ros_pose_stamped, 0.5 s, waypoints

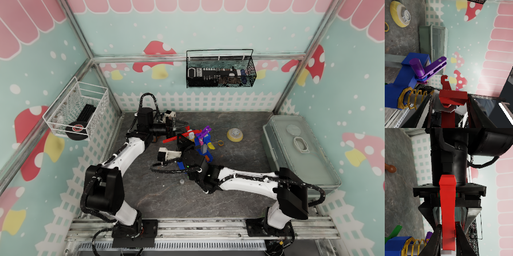R 303 98 296, 93 36 -6, 10 -11 99, 17. L 360 75 291, 12 -99 -10, 6 -9 99, 44. Camera -115 47 883, 63 -1 -78, -1 -100 0
right_pose: {position: {x: 0.3035, y: 0.0982, z: 0.2960}, orientation: {x: 0.450, y: 0.570, z: 0.592, w: 0.350}}
right_gripper: {position: 0.0169}
left_pose: {position: {x: 0.3595, y: 0.0753, z: 0.2906}, orientation: {x: 0.738, y: 0.064, z: 0.022, w: 0.671}}
left_gripper: {position: 0.0444}

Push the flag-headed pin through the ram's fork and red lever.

right_pose: {position: {x: 0.3035, y: 0.0982, z: 0.2960}, orientation: {x: 0.450, y: 0.571, z: 0.591, w: 0.350}}
right_gripper: {position: 0.0036}
left_pose: {position: {x: 0.3576, y: 0.0789, z: 0.2870}, orientation: {x: 0.812, y: 0.114, z: 0.000, w: 0.572}}
